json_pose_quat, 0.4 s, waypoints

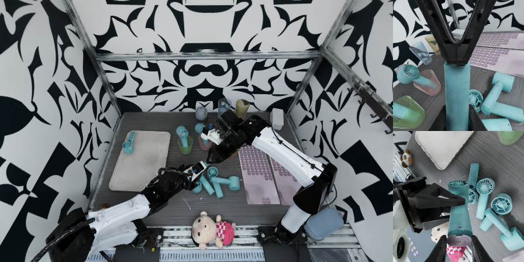R 239 0 247, -6 54 -84, 65 -62 -44, 27. L 234 42 183, 64 -72 -27, -76 -57 -31, 22. Camera -119 66 887, 62 -1 -78, -1 -100 0
{"right": {"position": [0.239, 0.000, 0.247], "rotation": [0.272, -0.898, -0.339, -0.070], "gripper": 0.027}, "left": {"position": [0.234, 0.042, 0.183], "rotation": [0.153, 0.665, -0.439, 0.585], "gripper": 0.022}}

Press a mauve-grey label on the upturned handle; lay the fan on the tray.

{"right": {"position": [0.240, 0.002, 0.241], "rotation": [0.269, -0.899, -0.339, -0.071], "gripper": 0.021}, "left": {"rotation": [0.155, 0.665, -0.439, 0.584], "gripper": 0.011}}
